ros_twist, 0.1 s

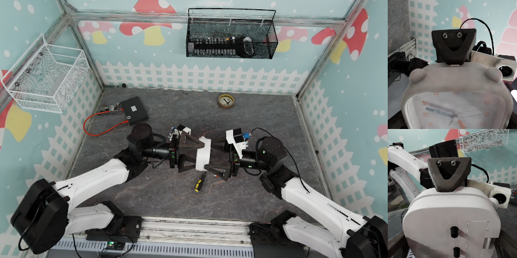R 180 -30 285, 7 100 -1, 97 -7 -23, 89. L 177 5 285, -8 -100 0, 18 -2 98, 93. Camera -130 19 875, 57 1 -82, 5 -100 2

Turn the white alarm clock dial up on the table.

right_twist: {linear: {x: 0.000, y: 0.000, z: 0.000}, angular: {x: 0.00, y: 0.00, z: 0.00}}
right_gripper: {position: 0.048}
left_twist: {linear: {x: 0.000, y: 0.000, z: 0.000}, angular: {x: 0.00, y: 0.00, z: 0.00}}
left_gripper: {position: 0.094}
